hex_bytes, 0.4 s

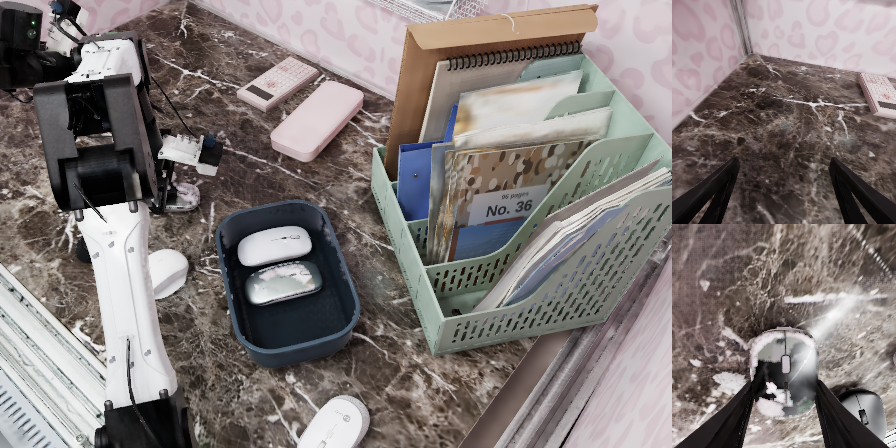R -276 670 647, 7 99 -7, 4 -8 -100, 56. L -433 616 919, 42 48 77, 89 -7 -44, 89. Camera 691, 1 75 66, 100 -1 0

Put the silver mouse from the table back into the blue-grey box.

83A8536677F58047FA7DA800800800800800800000
